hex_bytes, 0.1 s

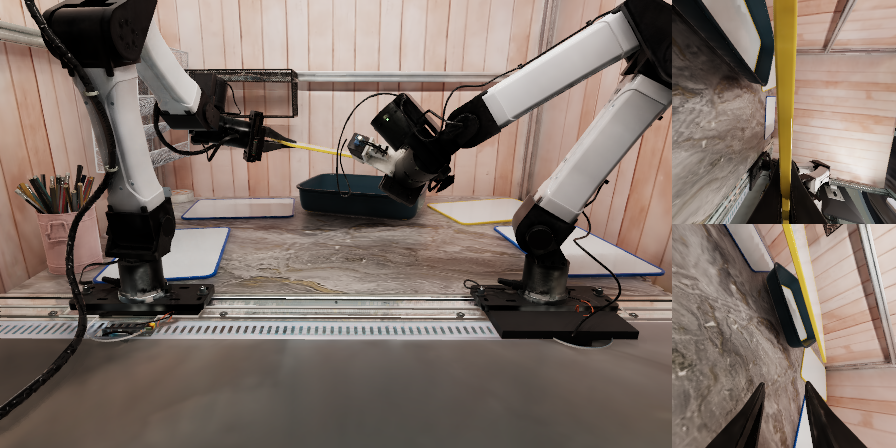R 116 160 798, -13 39 91, 47 -78 40, 43. L -98 99 914, 93 22 31, 20 -98 9, 6. Camera 314, 0 29 96, 100 0 0

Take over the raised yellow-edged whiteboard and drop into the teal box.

85A7FC8277B087D75189C800800800800800800FFF
